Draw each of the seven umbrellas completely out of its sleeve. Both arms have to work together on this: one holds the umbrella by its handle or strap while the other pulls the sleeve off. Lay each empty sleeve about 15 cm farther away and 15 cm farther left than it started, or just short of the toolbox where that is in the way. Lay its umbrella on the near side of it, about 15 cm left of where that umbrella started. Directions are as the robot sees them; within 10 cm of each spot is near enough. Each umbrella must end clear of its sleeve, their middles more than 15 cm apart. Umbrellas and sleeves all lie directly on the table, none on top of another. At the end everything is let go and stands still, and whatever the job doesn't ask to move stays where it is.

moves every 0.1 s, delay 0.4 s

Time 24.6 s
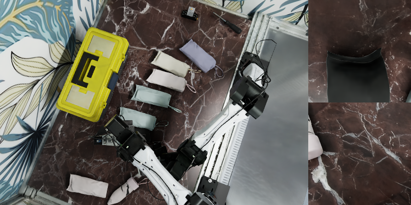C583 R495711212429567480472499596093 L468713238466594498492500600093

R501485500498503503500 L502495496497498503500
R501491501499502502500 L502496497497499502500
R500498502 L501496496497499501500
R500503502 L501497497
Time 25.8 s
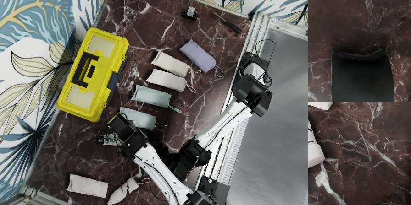C583 R496707213426564481475500597093 L469713237465593493490504599093

L499498502
L499498501
hold
hold
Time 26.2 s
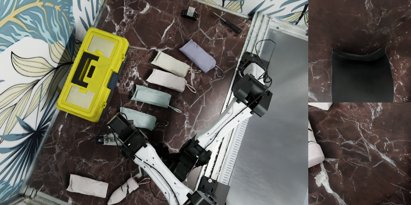C583 R496707213426564481475500597093 L468713237465593493490503599093

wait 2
R500505502 L491502501
R501508504 L482505502
R502512507 L474515503
R503516510 L470530500
R503513512500499499500 L477545496498500497500
R503508512 L485550496498501497500
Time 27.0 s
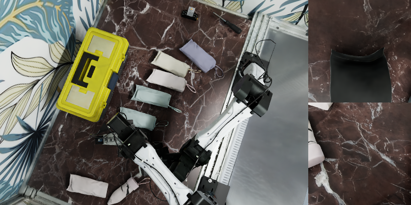C583 R496707213426564481475500597093 L467711239463593495490502600093

R504501511 L493541497
R505496509497499501500 L498536496
R506490507496500502500 L500529495
R506487507496500502500 L500524494500500497500
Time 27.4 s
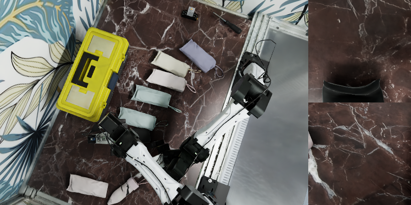C583 R497715216427567483476498597093 L459716238463593494489502599093

R507487508497501501500 L501521494499500497500
R508488509497501501500 L502521494499500496500
R509488509497502500500 L503520494499500496500
R510488510497503500500 L503520494498500496500
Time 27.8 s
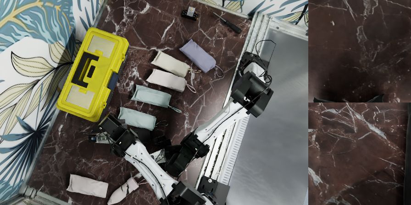C583 R500718220429568483475498597093 L458721238461592495491501600093

R510486509497504500500 L503518494498500496460
R511487511498505499500 L503512496499500497460
R512486512499505499500 L502505499500500499460
R514487513500506498500 L501501500500500499460
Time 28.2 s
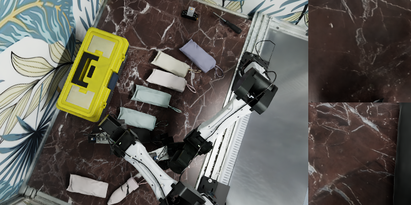C583 R502718223429568484476499597093 L458723238462592495490501600093

R516487512501506498500 L501501500500500499460
R517486510501506498500 L501501500500500499460
R517486507502506498500 L501499500500500499460
R517485506502507497500 L501497500
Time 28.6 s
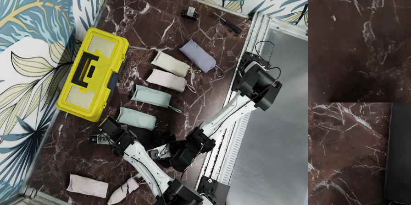C583 R504715225429569485480501598093 L458726237464593494490502600055

R515482502502508498500 L504485491500501499490
R512476497501508499500 L507473483500502500490
R508477497500507500500 L507471483
R507480496501507500500 L508467472500503501490
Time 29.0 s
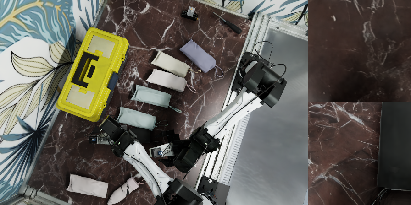C583 R508713227430571489485501599093 L458726237464593494490502600055

R507484496502507499500 L506463469501504503490
R506487497502506500500 L503464475503503504490
R505495495503506500500 L498465476503503505490
R504506496505506499500 L495470477503504505490
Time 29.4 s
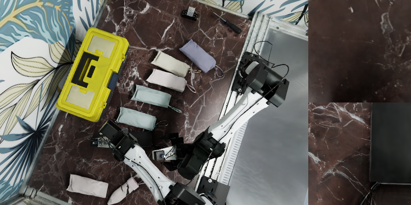C583 R510707224430571491490502599093 L461725231467594493492505600055

R503508497505506499500 L497476483503504505490
R498511499505505501500 L490479490503503505490
R494513502505504502500 L482480500503503506490
R489515503504503504500 L477483507504503506490
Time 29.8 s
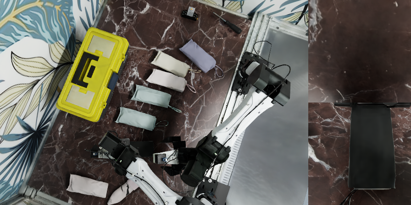C583 R510701221429570493494504600093 L463721221468595493493505600055

R486515503503503505500 L475485510503502506490
R486512503502502505500 L474487512503501506490
R488512504503502504500 L479489512503501505490
R490514507504501503500 L482489510502501505490
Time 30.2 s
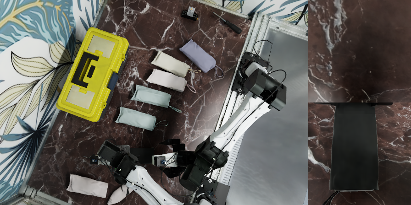C583 R509704220428569497497502600093 L462721217469595494495505600054

R492515508504501502500 L482487510502500505490
R493516508504501502500 L481487510502500505490
R493516507504501502500 L481487510502500505490
R493516507505501502500 L483487510502500505490
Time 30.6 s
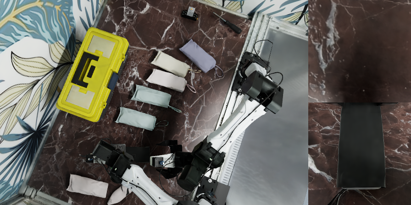C583 R506704219425566496498504600093 L458722218468595495496504600054

R495516507505501501500 L485487508502500504490
R497514507505501500500 L487486507502500504490
R499513507505501500500 L489485505502500504490
R500512507505501500500 L491485504502500504490
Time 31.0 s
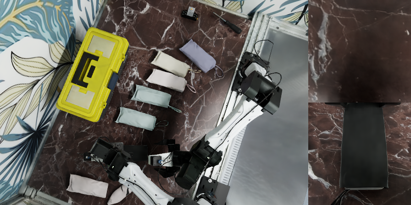C583 R504706219423564495498505600093 L455723220468595495496504600054

R500513507505501500500 L491485504502500504490
R500513507505501500500 L492486504502500504490
R500511506504501499500 L494489503501500503490
R500507504 L497492501
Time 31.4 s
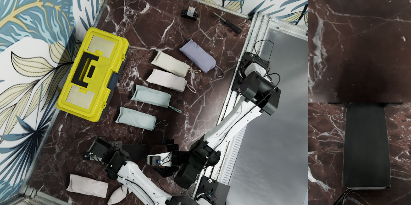C583 R503706219423564495497504600093 L454723221467594495497504600054

R500502502 L499494500
R500500501 L500496499
L500496499
L500496499
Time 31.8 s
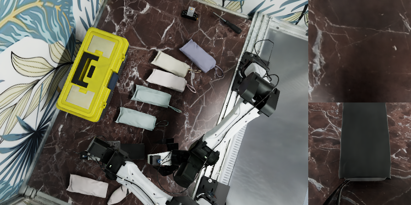C583 R503709221423564498498501600093 L452721222465594497497502600054

L500496499
L500496500
L499496500
L499497500
L499496500
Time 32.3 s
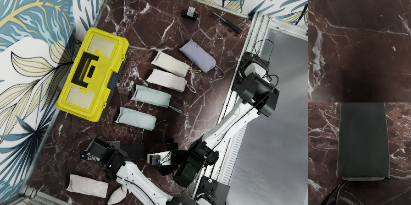C583 R503709221423564499498500600093 L452721222465594497497502600054

L499497500
L499498500
L500499500
hold
hold
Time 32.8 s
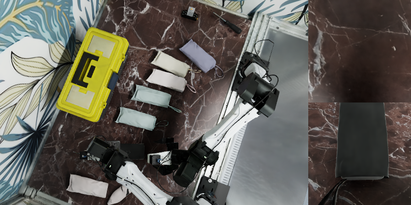C583 R503709221423564499498500600093 L452720222465594497497502600054

R488501498
R477503497
R466510497
R463515498
R473521497499497500500
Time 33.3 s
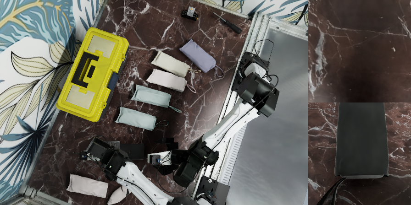C583 R503710221423564499499500600093 L452720222464593497496502600054

R483522494498496500500
R492516492497496501500
R497510491497496502500
R499505492497497502500
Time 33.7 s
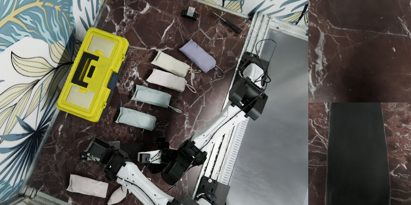C583 R491716223424565503502498600093 L452720222464593497496502600054

R500503494497497501500
R501502494498497500500
R501503495498497500500
R502503495
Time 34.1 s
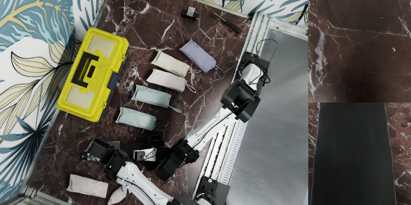C583 R489720223424564502501498600093 L452720222464593497496502600054

R502502495
R501501496499498500460
R500499497499499500460
R500498498499500500460
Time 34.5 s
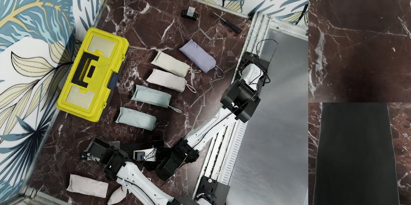C583 R489720223423564500500499600093 L452720222464593497496502600054

R501500499500500500460
R501500499500500500460
R501500499500500500460
R501500499500500500460
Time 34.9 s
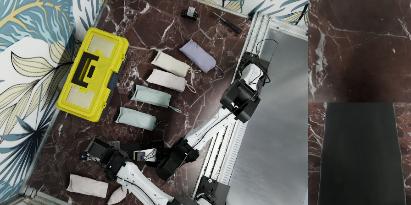C583 R489720222423564499499500600054 L452720222464593496496502600054

R506500499 L494501500
R510500499 L487501500
R519500499 L472500500
R529500500 L458500501
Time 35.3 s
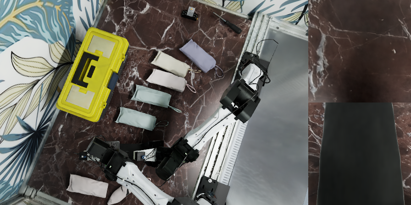C583 R489721222423564499499500600052 L452719222464593496496503600054

R530501500501499497490 L460503500
R529498498501498497490 L464506499
R524493497 L471509499
R523491498 L470509501
R521490498 L474510500
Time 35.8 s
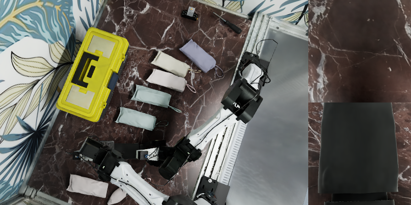C583 R494723223422563500499500600052 L442717222463593497496502600054

R516487496 L482513498
R514485496 L486515498500500497490
R510482497497501502490 L490521497499500495490
R509482499497501502490 L492526496498500494490
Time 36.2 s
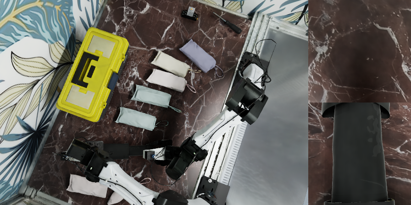C583 R499725223424565500499498600052 L434716222462592497496502600054

R508481499497501503490 L492527496498499494490
R507481499498501503490 L492526495498499494490
R507481499498501503490 L491525496498499494490
R505481498497502503490 L493524495498500494490
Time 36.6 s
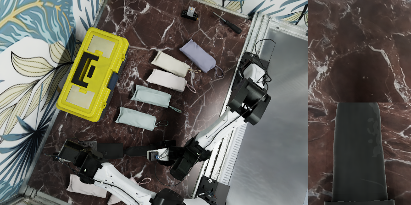C583 R503726223425566499497498600052 L429713223459591499497500600054

R504481499497502503490 L497525495498500494490
R503481499497502503490 L501526495498500494490
R502481499498502503490 L501526496498500494490
R502481499498501503490 L500526496498500494490
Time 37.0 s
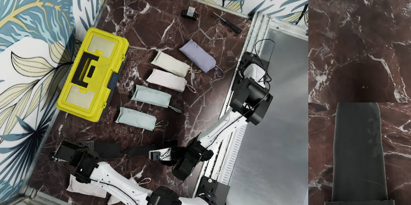C583 R505726223425566499497498600052 L426713223459591499496500600054

R502481499498501503490 L500526496498500495490
R501481499498501503490 L500523496498499495490
R497482499497502503490 L501516497499499497490
R494484499497502504490 L501506499
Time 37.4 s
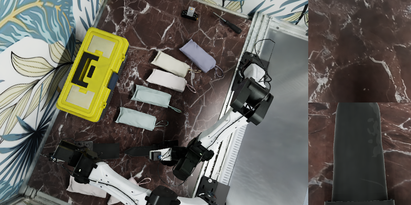C583 R505726223425566499497498600052 L426713222460592498497500600054

R493488500497502504490
R494493500498502503490 L499497501
R494495500499502502490 L499497501
R495496500 L499497501
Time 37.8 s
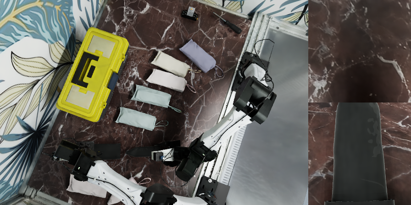C583 R507723222425566498496499600052 L427720221465594497496502600054

R495496500 L499498501
R496497499 L499497501
R496497498 L499498501
R497498498 L499498501
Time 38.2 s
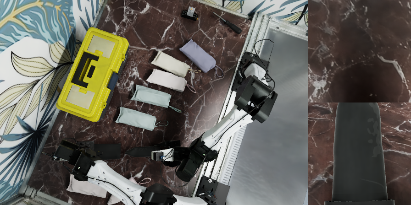C583 R507722222424565499497499600052 L427720221465594497496502600054

R498500499 L499498501
R500502500
R501503500
R501503500
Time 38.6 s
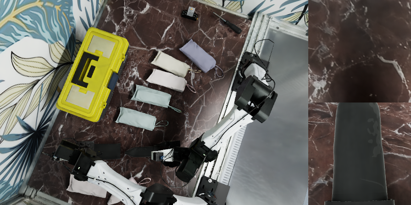C583 R506721222424564499498500600052 L426720221465593497496502600055

R501503500
R500503500
R500503500
R500503500
R501502500
R501502500
R495499495500495500490 L496497496500505500490
R489497489500490500490 L491495493500509500490
R481494481500483500490 L485494488500515500490
R475494473500478500490 L479494483500520500490
R471500468500475499490 L480502482499523499490
R472509465501473499490 L483514483498525498490
R477526466502473497490 L489533488497525496490
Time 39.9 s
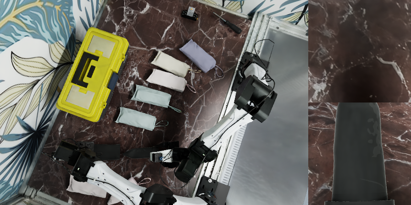C583 R503719221423564495494500600052 L424718220464593499501501600054

R482537467502474497490 L492543493498524495490
R491535474501480497490 L494539498499518496490
R499528480500485498490 L496530502500512498490
R503515485499490499519 L496518504500507500521
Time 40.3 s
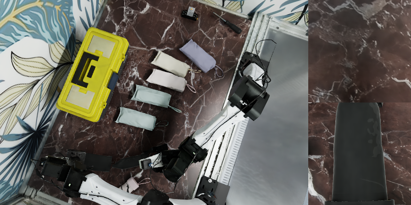C583 R492716214424562481476501597052 L417715213461592506519502598054

R502504486497492500519 L497512504501505500521
R502503488497494500518 L500513502500504499519
R506509491499494498500 L501513502500503498500
R508514494501494496500 L501514501500502498500
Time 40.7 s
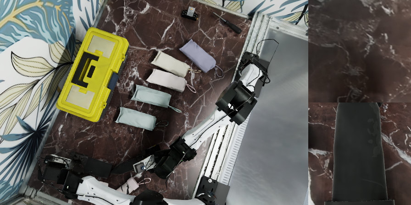C583 R489726211429565475465498594053 L416723212465593510531502595056

R509516495502494495500 L502514501500502497500
R509516496502494495500 L502514501500502497500
R508515498502496496500 L502512500
R507503500502497497500 L501493500
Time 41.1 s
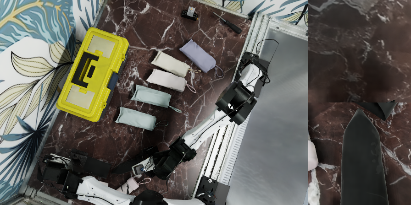C583 R487722209426561472465501594070 L415723212464593510533502595074

R506490501502498497500 L500474499
R516474507503500495500 L503455498501502502500
R525456512503501493500 L508446496501503502500
R535441525503506491513 L521447497501509501520
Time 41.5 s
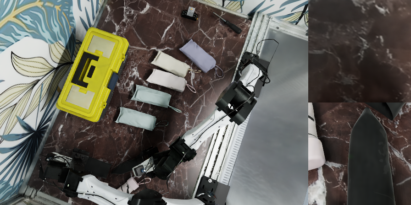C583 R488722208427561469461501592070 L416727213467594511534501594074

R543433535502511490513 L526437499501515503520
R543447542502515489507 L527436502502518506511
R540467546504517488500 L528444504502519506500
R537485548506518487500 L529458504502519504500
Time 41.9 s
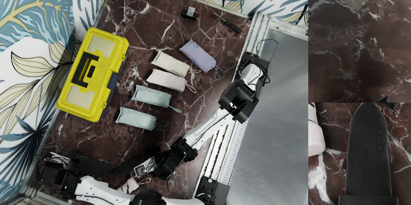C583 R493717210432567471460499592076 L417721213469594512538501593083

R530496541507515489500 L522472504502514502500
R529495542506515490500 L523477505502514502500
R529489544504516492500 L527476505502515503500
R531484549504518492500 L532471506502517504500
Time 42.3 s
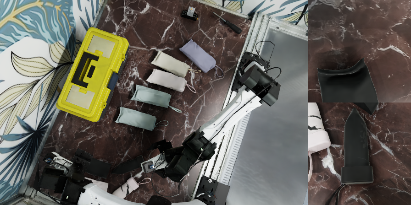C583 R503701219435573477471504596083 L425707214468593519553501585093

R524482541503515495500 L522467507503514506500
R519490544502519496500 L525465510504517507500
R516502550503522496500 L534469512505521506500
R513506545503520496500 L532476511504518504500
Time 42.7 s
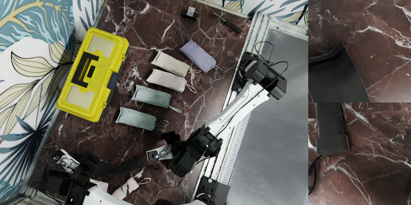C583 R510701229442580488483502598083 L433707214475594523564498576093

R505510540503520498500 L530475511504518505500
R498510534502519500500 L526476512505517506500
R496512531502518501500 L529480512504517504500
R497512527503515501500 L524479511504515504500
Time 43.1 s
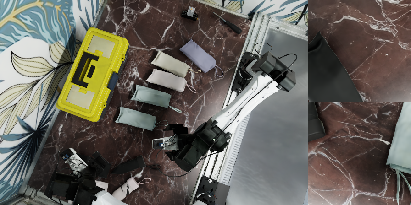C583 R515701238446584497497502600083 L440703215477593529576498565093

R496513522503513502500 L519479511504512505500
R496514519504511502500 L518481508504510504500
R496516517504509501500 L518482507503508503500
R496516517504509501500 L515482508503507503500
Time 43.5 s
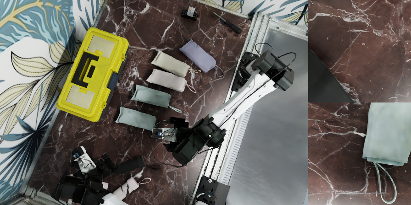C583 R514704244447585503511503599083 L446701217480592535584498554093

R496514517504508501500 L514482508503506503500
R496513516504508501500 L515483507503506502500
R496512516504508501500 L515483507503506502500
R497512516505507501500 L514482506503505502500
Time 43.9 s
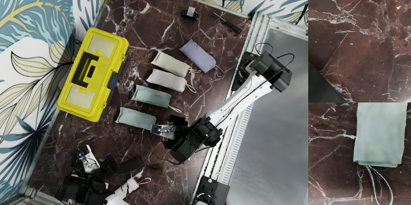C583 R513707245447584506516504599083 L449700218481591537588499548093

R498509515505506501500 L513483506503504502500
R499506514505505501500 L512483505503503502500
R500504514504505501500 L511484505503503502500
R500504514504505501500 L510484505503502502500
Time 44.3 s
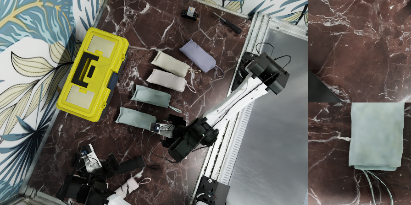C583 R512710246447584507520504598083 L450700218482591538590499544093

R500504514505505501500 L510483505503502502500
R501504514505504501500 L508485504502501502500
R501504512504503501500 L505490503
R502504509503502500500 L503499501
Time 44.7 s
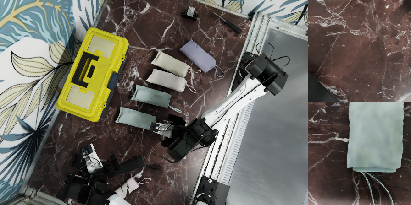C583 R511711246447584508521504598083 L451700218483591539590499543093

R501500505 L502505499
R500498501 L502505499
L501505499
L500504499
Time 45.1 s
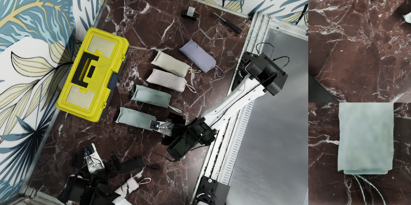C583 R512712249447584513524501597083 L453695220480589542591501541093

L499503500
L499503500
L499503500
L499503500
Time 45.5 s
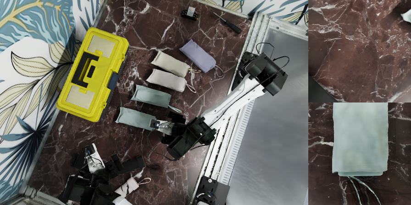C583 R511712250446583513524500597083 L453695220481589541591500541093

L499503500
L499503500
L499503500
L499503500
L499502500
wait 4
R490501500 L500499500500502500500
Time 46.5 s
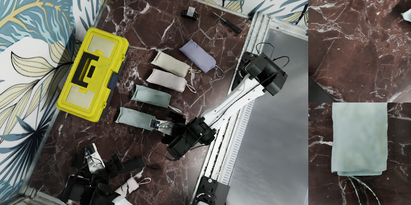C583 R511712250446583514524500597083 L453696220482589541591499542093

R480504500 L502499501500503500500
R471513502 L504498502501505501500
R466525502 L505497503501507501500
R475537502 L507496504502509501500
R482541499 L509495506502510501500
R489533496 L510495507503512501500
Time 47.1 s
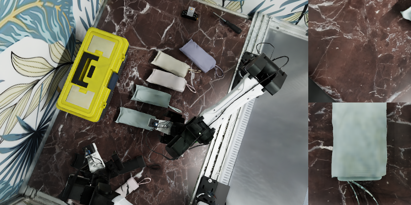C583 R507711251446583514526501597083 L454697220483590541591499541093

R494528498 L511494507503513501500
R497520498 L511494507504513501500
R498515498 L512494507504514501500
R498512497 L512493508504514501500
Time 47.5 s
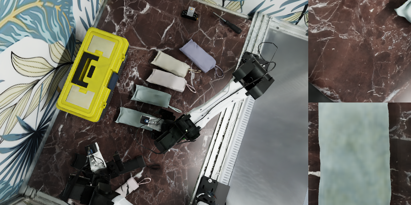C583 R502720253447583515527499596083 L455697220485590542593499535093

R498512498 L513493508504514501500
R499511498 L513493508504515501500
R499512499 L513493508504515501500
R500511499501499499460 L513493508504515501500
